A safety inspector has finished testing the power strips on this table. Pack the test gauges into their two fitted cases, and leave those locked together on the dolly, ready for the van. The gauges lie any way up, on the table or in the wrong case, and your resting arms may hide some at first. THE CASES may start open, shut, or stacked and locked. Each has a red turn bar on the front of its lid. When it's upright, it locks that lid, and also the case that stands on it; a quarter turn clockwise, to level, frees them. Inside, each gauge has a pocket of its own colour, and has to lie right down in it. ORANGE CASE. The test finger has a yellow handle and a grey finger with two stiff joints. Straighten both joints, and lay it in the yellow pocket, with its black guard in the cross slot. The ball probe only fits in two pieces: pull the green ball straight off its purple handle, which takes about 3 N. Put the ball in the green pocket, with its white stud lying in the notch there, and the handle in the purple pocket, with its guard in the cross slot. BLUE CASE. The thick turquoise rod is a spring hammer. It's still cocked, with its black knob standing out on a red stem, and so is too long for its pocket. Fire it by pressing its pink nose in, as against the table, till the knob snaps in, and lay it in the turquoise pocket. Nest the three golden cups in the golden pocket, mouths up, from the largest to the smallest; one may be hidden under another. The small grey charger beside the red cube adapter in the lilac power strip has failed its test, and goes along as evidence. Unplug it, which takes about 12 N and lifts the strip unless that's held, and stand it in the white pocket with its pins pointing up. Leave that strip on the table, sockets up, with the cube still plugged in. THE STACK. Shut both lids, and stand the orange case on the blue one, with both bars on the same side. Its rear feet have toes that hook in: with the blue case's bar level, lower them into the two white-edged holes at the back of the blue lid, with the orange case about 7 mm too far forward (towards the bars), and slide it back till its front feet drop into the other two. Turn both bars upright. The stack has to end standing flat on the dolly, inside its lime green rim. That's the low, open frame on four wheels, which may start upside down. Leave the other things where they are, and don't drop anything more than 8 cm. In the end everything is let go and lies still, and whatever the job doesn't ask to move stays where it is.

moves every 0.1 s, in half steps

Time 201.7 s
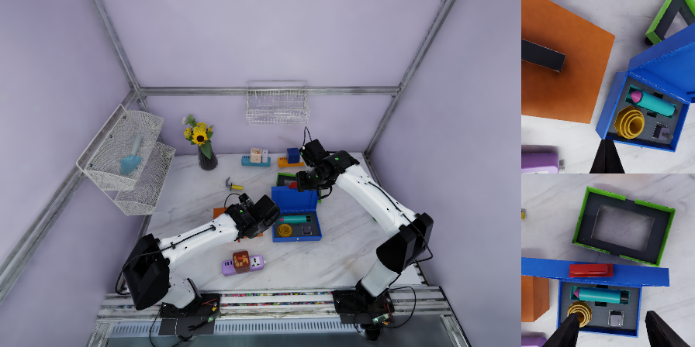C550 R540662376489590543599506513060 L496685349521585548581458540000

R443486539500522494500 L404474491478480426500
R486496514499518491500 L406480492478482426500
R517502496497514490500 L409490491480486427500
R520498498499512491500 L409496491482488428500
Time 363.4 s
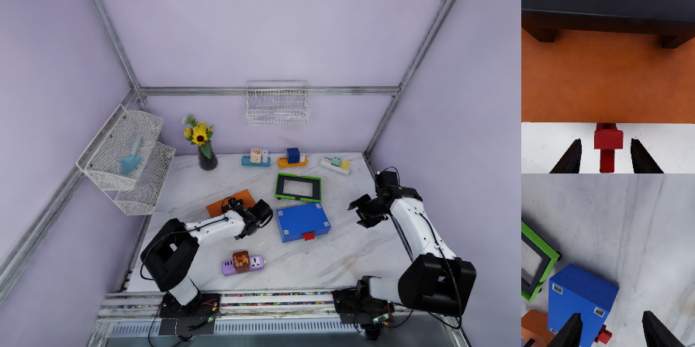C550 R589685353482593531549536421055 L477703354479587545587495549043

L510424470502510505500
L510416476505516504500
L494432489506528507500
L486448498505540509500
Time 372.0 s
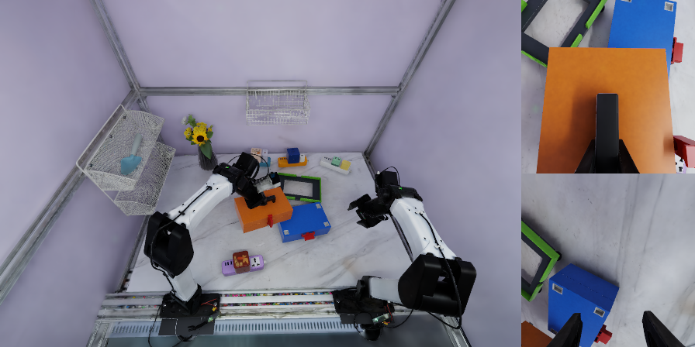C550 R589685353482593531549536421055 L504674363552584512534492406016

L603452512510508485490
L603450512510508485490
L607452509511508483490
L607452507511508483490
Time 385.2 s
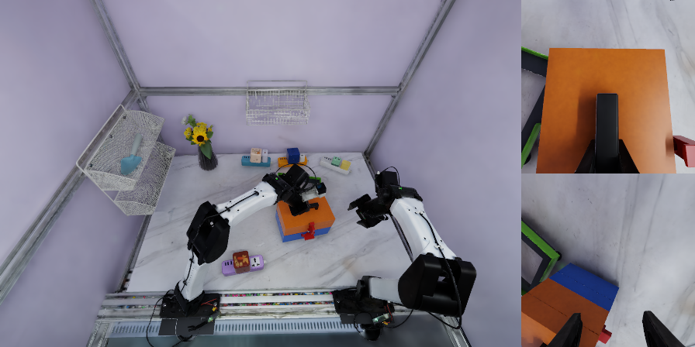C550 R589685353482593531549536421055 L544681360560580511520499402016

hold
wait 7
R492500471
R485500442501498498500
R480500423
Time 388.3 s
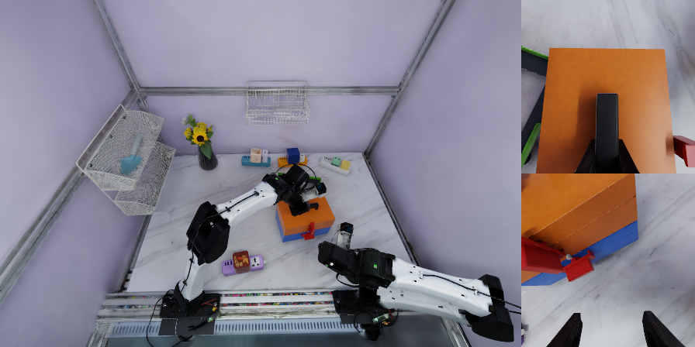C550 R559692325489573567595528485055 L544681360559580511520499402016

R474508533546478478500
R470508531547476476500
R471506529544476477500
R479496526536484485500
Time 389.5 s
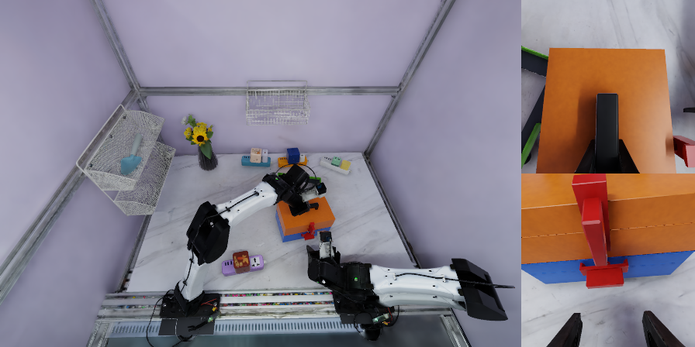C550 R550700331482552583598505519055 L544681360559580511520499402016

R491494511520494493500
R494488510516496498500
R497486507513500499500
R501488507511502500500
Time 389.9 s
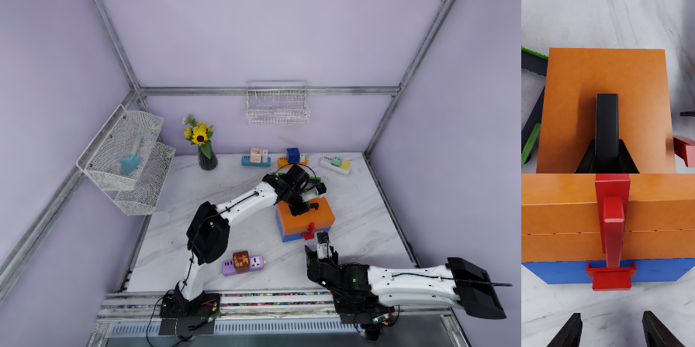C550 R549700331480549585598502522055 L544681360559580511520499402016

R504490506509502499500
R506490507509502499500
R505492504507502499500
R503494503
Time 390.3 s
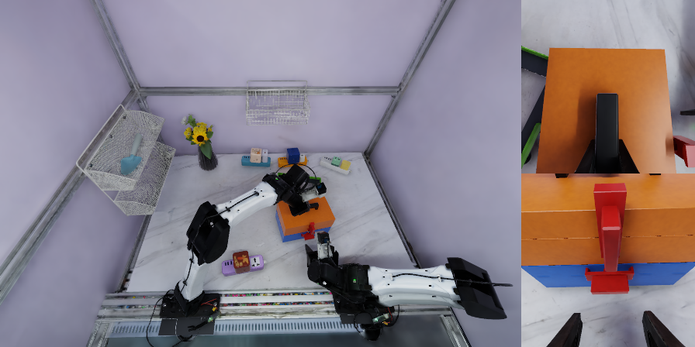C550 R549699332480547586598501522055 L544681360559580511520499402016

R502496501
hold
hold
hold
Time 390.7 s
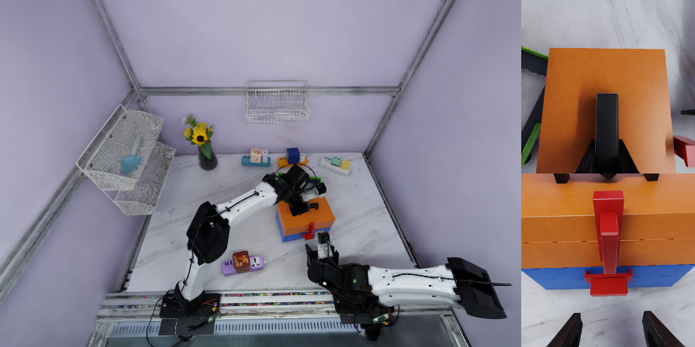C550 R550698332481546587598501521055 L544681360559580511520499402016

hold
R497510512
R493514523499500497500
R491518529
R483516526
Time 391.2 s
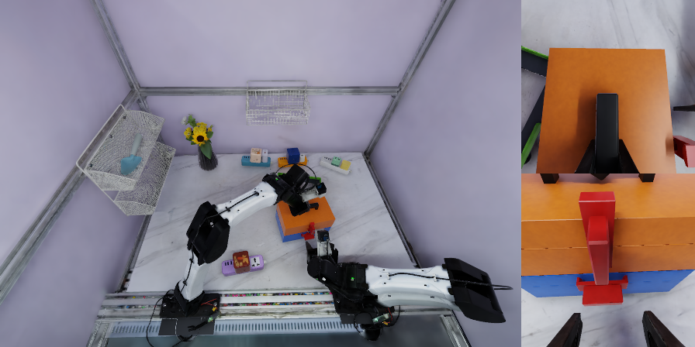C550 R551700335484545588598498519055 L544681360559580511520499402016

R479514520497492503500
R476508516498490506500
R476506516498492506500
R478506511498492506500
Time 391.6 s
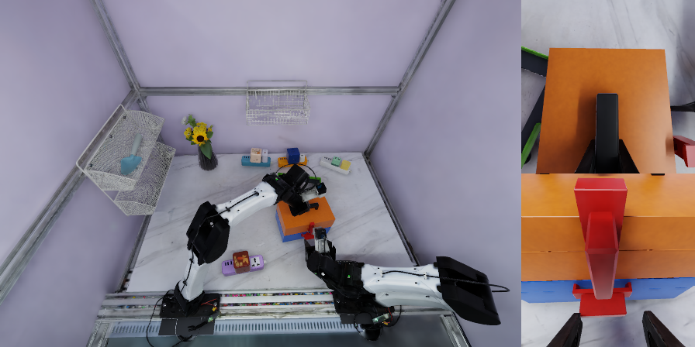C550 R550702338484545588598497520055 L544681360559580511520499402016

R480508511496492505494
R482508512496494505494
R485508509497494503500
R487506505497494503493
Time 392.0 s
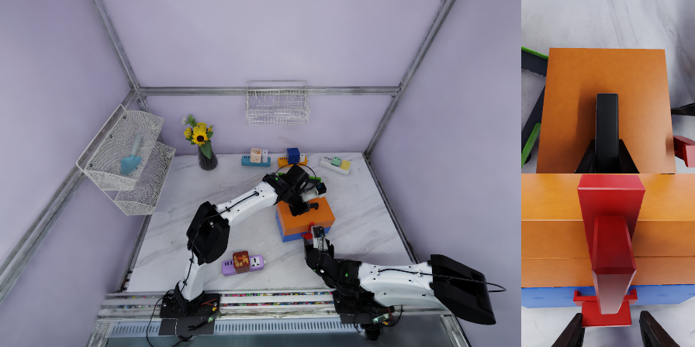C550 R549702340483545588598497520048 L544681360559580511520499402016

R488504502496494505493
R491504501496496505500
R493504501
R493504501
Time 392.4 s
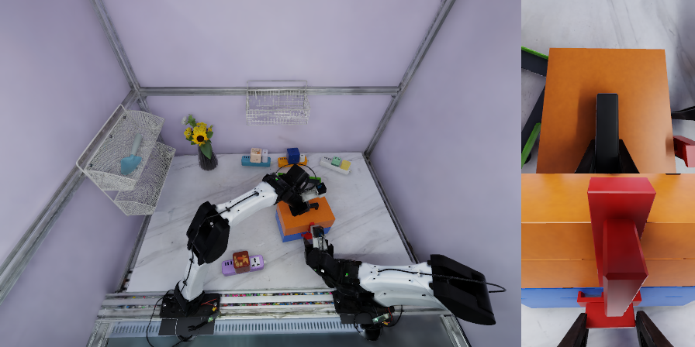C550 R548702340482545587598498521043 L544681360559580511520499402016

R494504500
R494504500497498501492
R496502498497498501492
R498502499499498502495
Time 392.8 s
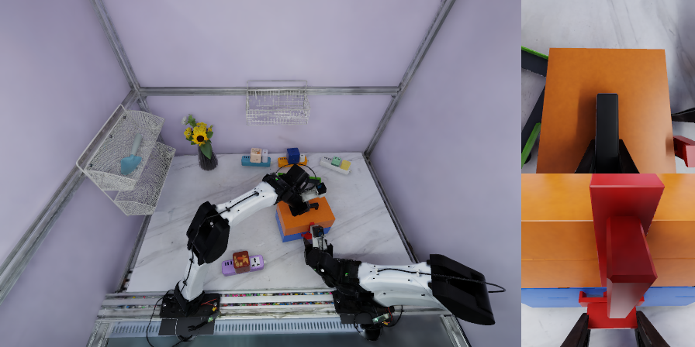C550 R548703340481545587598499522040 L544681360559580511520499402016

R498502499500500500495
R498502499500500500495
R498502499500500500505
R498502499499500497500
R498502499502500486500
R500502500504500474500
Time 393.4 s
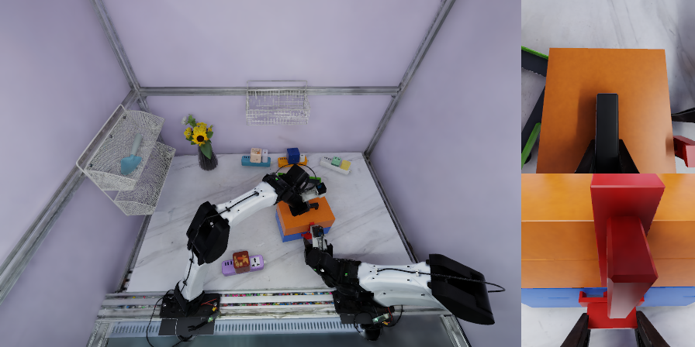C550 R547703340482545587598497522040 L544681360559580511520499402016

R500498500508500464500
R502496501508500460500
R504498502507500457500
R504500500507500457500
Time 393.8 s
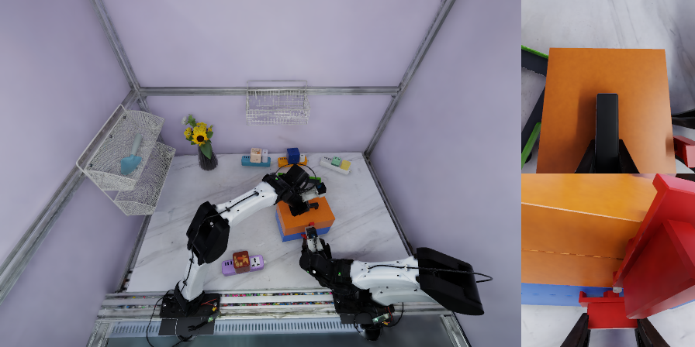C550 R547702340490544589595478521040 L544681361559580512520499402016

R504500500507500455500
R503500497505500455500
R504500500505500455500
R505500498505500455500
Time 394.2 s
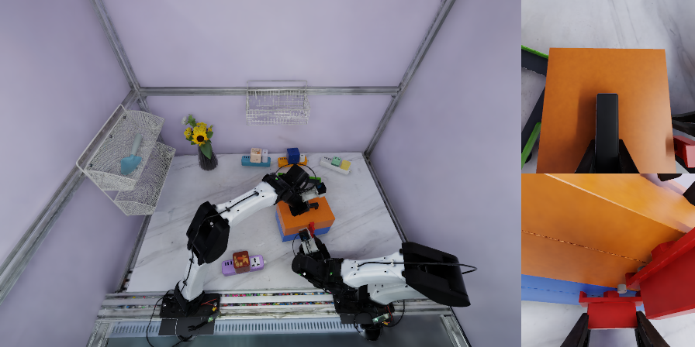C550 R547702340499541591589458520040 L544681361559580512520499402016

R505500498507500455500
R503500497507500455500
R505500498507500455500
R505500498507500455500
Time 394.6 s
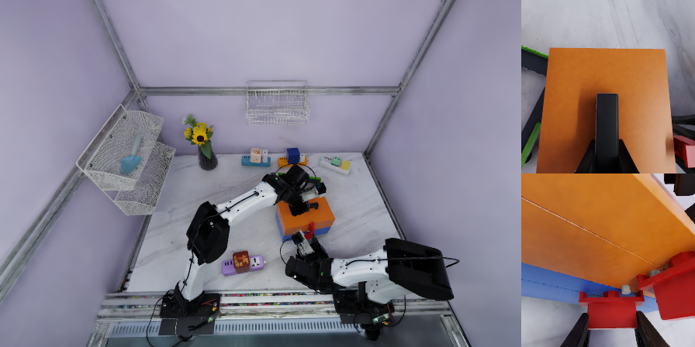C550 R547702340508536593578439517040 L544681361559580512520499402016

R505500498504500469500
R505500498501500481500
R503500497500500489500
R503500497499500491500
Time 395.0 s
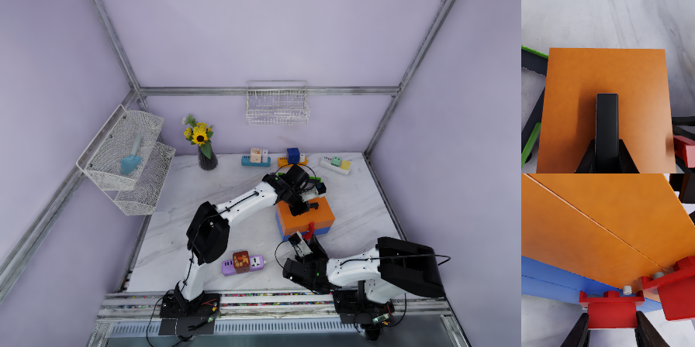C550 R547702340510534593573433516040 L544681361559580512520499402016

R503500497499500491500
R503500497499500493500
R503500499499500493500
hold
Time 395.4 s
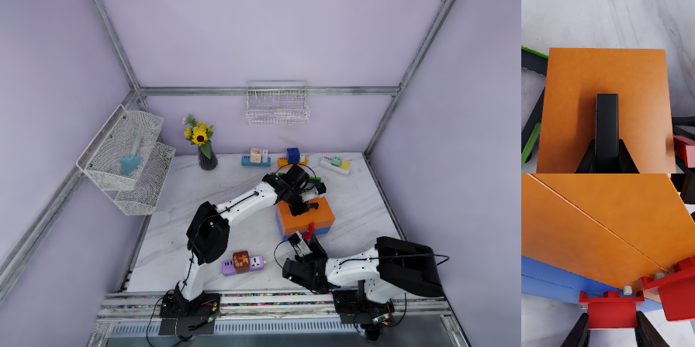C550 R547702340511534593572433516040 L544681361559580512520499402016

hold
hold
hold
hold
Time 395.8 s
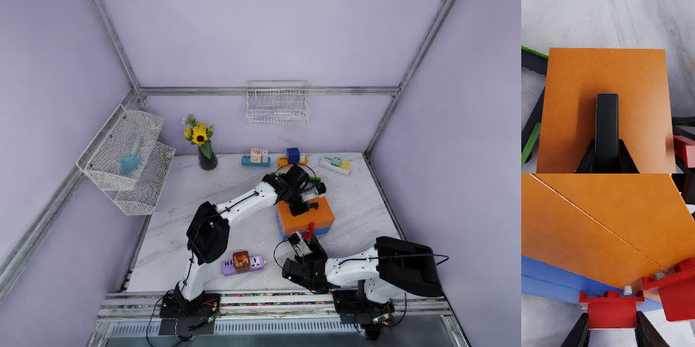C550 R547702340511534593572432516040 L544681361559580512520499402016

R503500499501500498514
R503500499501500498508
R502500501500500506500
R497498501500500517500
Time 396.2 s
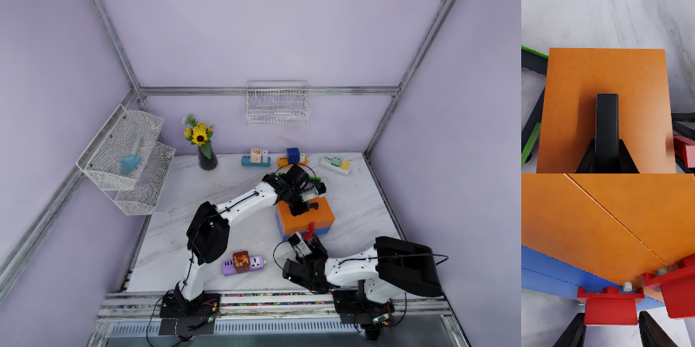C550 R548702340512535593569430518048 L544681361559580512520499402016

R497498503497500529500
R497496503496500542500
R494496504495500550500
R490496504493500553500
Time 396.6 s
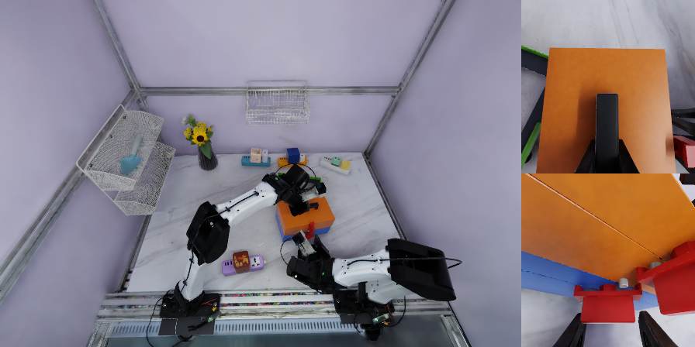C550 R549703340507540592578441520048 L544681361559580512520499402016

R485496505493500555500
R485496505494500558500
R484494502494500558500
R484494502495500561500
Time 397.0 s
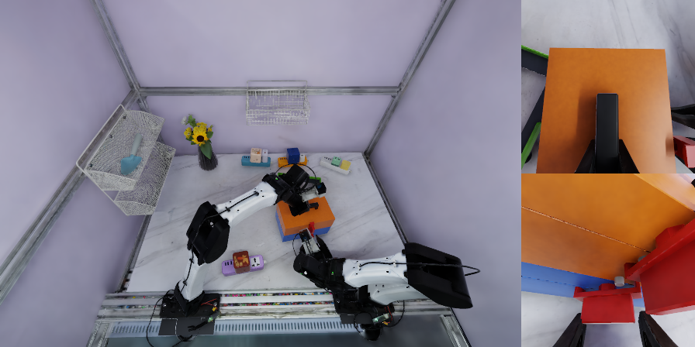C550 R549704340498545589588459523048 L544681361559580512520499402016

R483492504495502561500
R483490504494502562500
R483488504494502562500
R483486504494502562500
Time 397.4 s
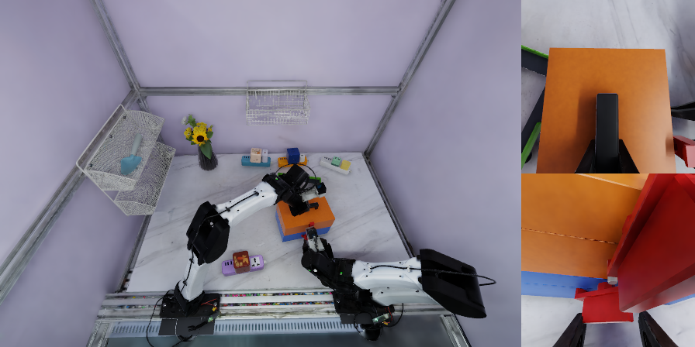C550 R549705340488548587595481524048 L544681361559580512520499402016

R483486504494502562500
R483484504494502562500
R483484504499502551500
R483482504500502541500
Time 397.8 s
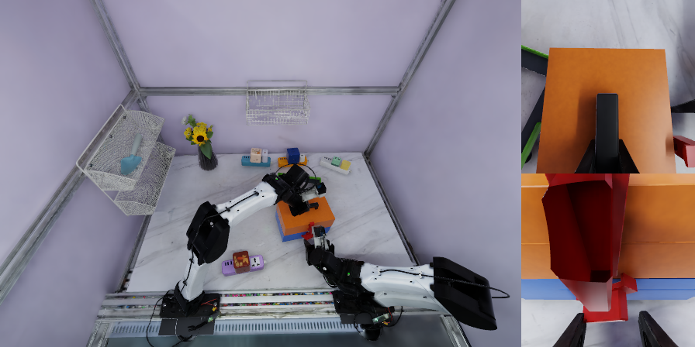C550 R549706339479549584597502523048 L544681361559580512520499402016

R484482507503502529477
R486482507503502525477
R492482510505504519469
R502482512507508514481
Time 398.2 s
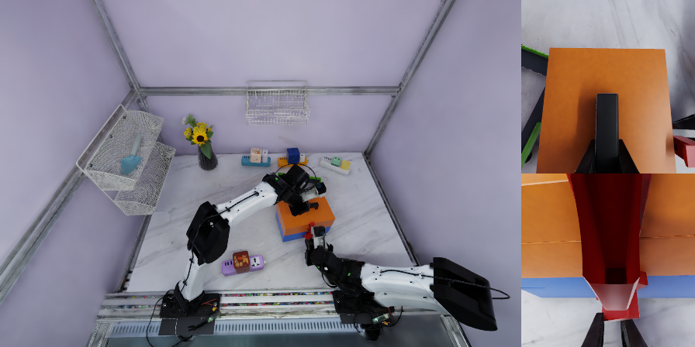C550 R547706339474550583596508525013 L544681361559580512521499402016

R504480512508508512490
R495476511509506515500
R495476511510506508500
R495478511510506502500
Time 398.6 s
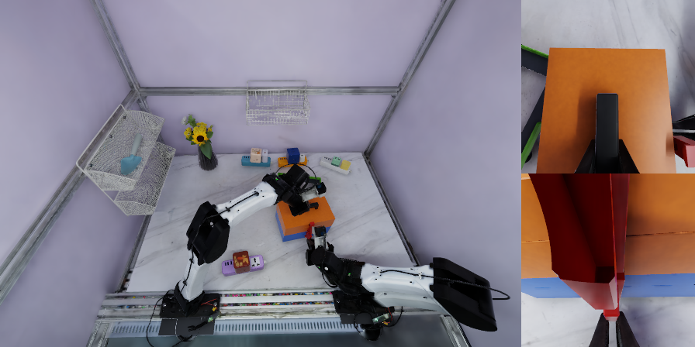C550 R548706339474550583597508525009 L544681361559580512521499402016

R495478511513504488500
R497478512515504478500
R499478513515506480500
R497478512512504487500
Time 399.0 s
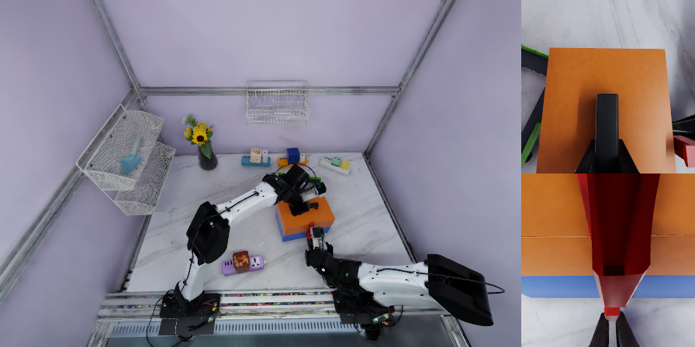C550 R548706339479549584597501524009 L544681361559580512521499402016

R495478511509504493500
R495478511509502495500
R495476511509502495500
R495478511509502495500
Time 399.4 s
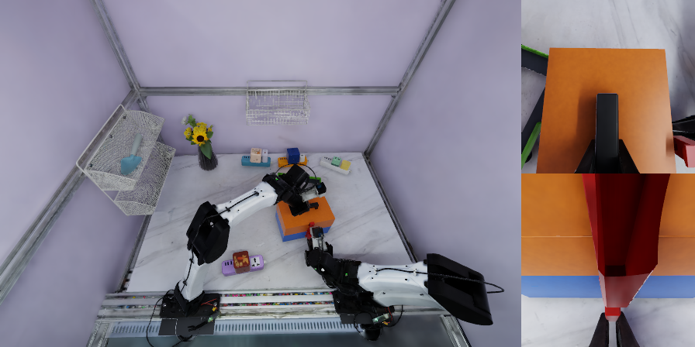C550 R548706339479549584597500524009 L544681361559580512521499402016

R495478511508502497500
R496478509510502497500
R494478509509502499500
R496478509509504499500
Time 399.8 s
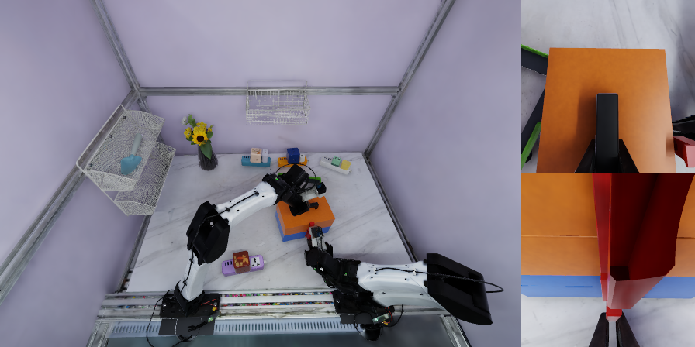C550 R548706339480550584597497524009 L544681361559580512521499402016

R498478510510504502500
R498480510509504504500
R498480510509504506500
R496480509509504506500
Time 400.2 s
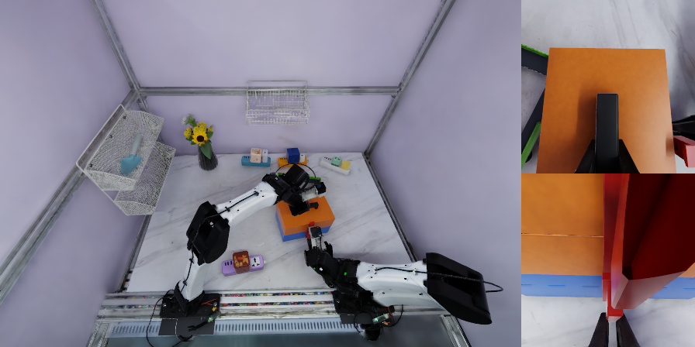C550 R548706339481550584597495525010 L544681361559580512521499402016

R496480509508504507500
R496482509508506507500
R496482509507506509500
R495482507505504509500
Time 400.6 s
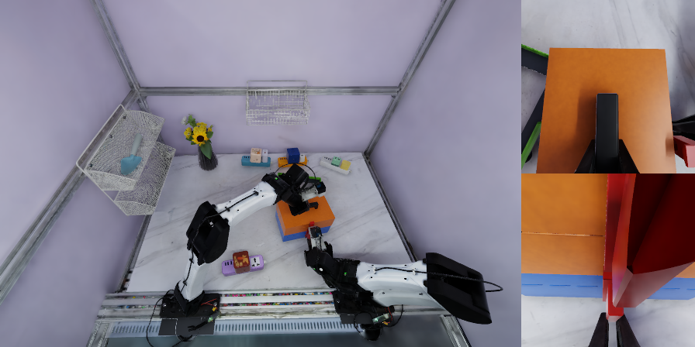C550 R548706339481549585597494525010 L544681361559580512521499402016

R497484507505504509500
R495484507505504509500
R495484507505504509500
R495484507505504509500
R495484507505504509500
R495486507505504509500
R495486507505504509500
R495486507505504509500
R496486505503504508500
R496488505504504506500
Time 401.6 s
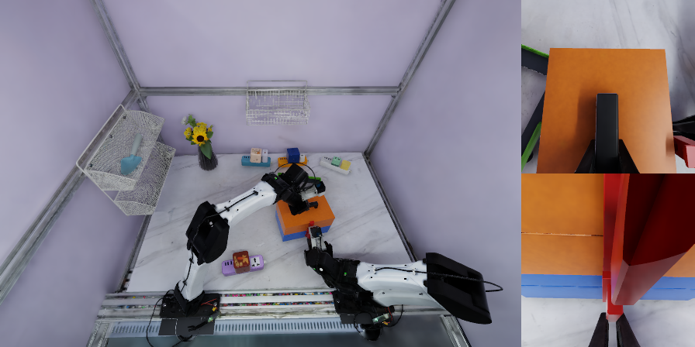C550 R548705340481549585597495525010 L544680361560579512521499402016

R496488505504502506500
R496490505504502506500
R498490506502502505500
R496490505502502505500
R496490505502502505500
R496490505
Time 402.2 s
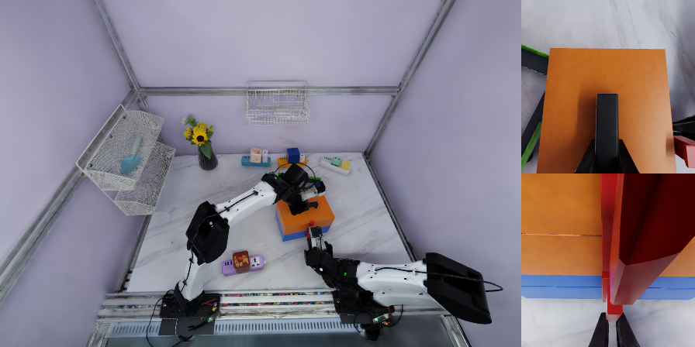C550 R548705340481549585597495524010 L544680361560579512521499402016

R496490505
R496490505
R496490505
R497490503
R497490503503502503522
R497490503503502503522
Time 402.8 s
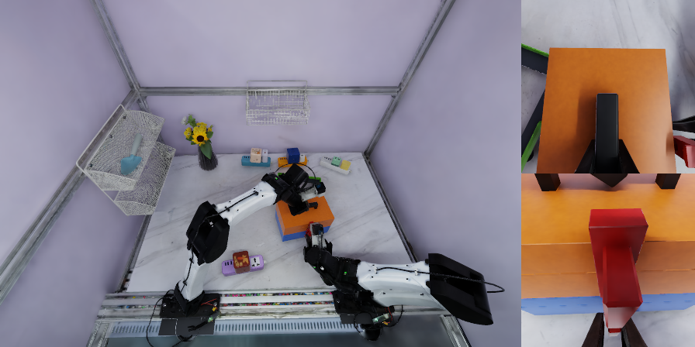C550 R546696343482538591598504518024 L544681361559580513521500402016

R503522486492494493515
R524594458472482467500
R528600442468480463505 L502500494
R531590429467480465500 L502500494
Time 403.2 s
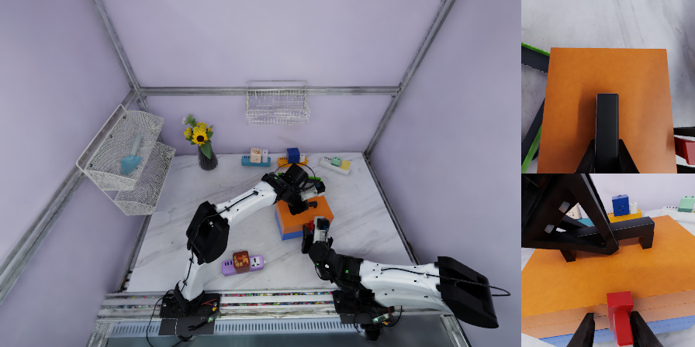C550 R545686344482527595598514514034 L544681362559580514521501402016

R533592418463480463506 L502500494
R538600418460480456500 L502500494
R541620432459480447500 L502500494
R539632447461480443500 L502500494
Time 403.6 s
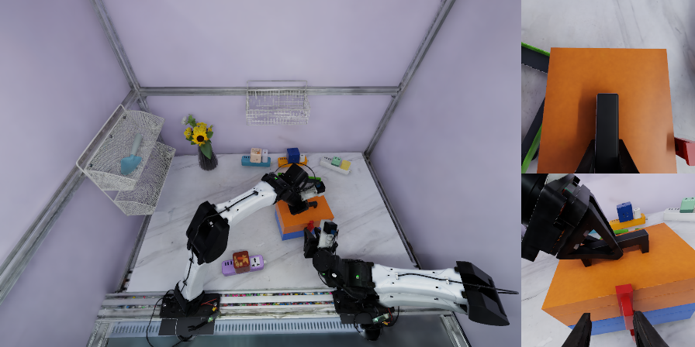C550 R545680339480525595596523515039 L544681362559580514521501402016

R539640458461480441500 L502500494
R534638460461478441500 L502500494
R529634460462476444500 L502500494
R527630461464476444500 L502498496
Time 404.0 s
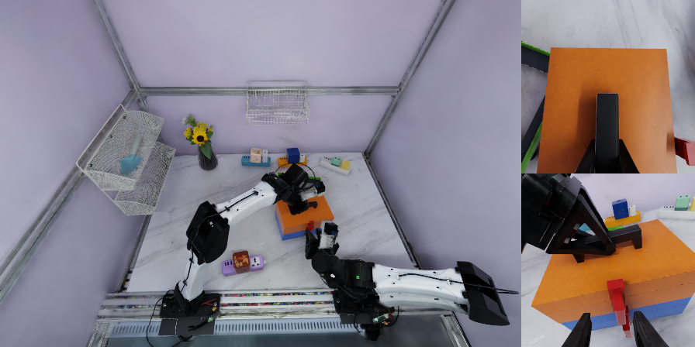C550 R546682338482528594597520513039 L544681362559580513521501402016

R524626462465476447500 L502498496
R523612464466478452500 L502500496
R519590469471480460500 L503498497
R512566475476484469500 L503498497
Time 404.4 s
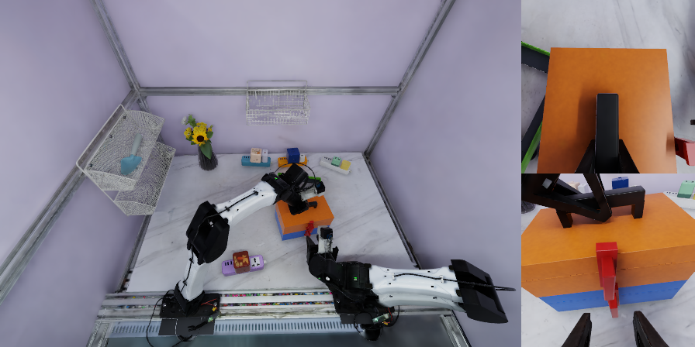C550 R548692336481537591598508517039 L543681362559580513521501402016

R511550479481486477500 L502498496
R510536485484490481500 L503498497
R511526489489494485500 L503498497
R509518493494496489500 L503498497
